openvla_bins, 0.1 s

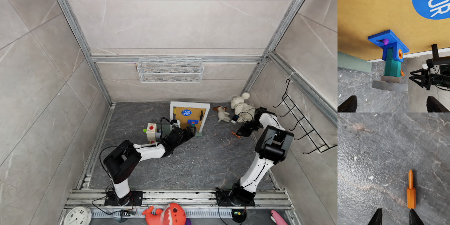R 495 142 958, -26 47 84, 67 -54 51, 34. L 136 122 862, 66 -27 70, 51 -53 -68, 83. Camera 901, 0 -64 -77

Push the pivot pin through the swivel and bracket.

130 128 130 128 128 127 89 128 128 128 128 128 128 230
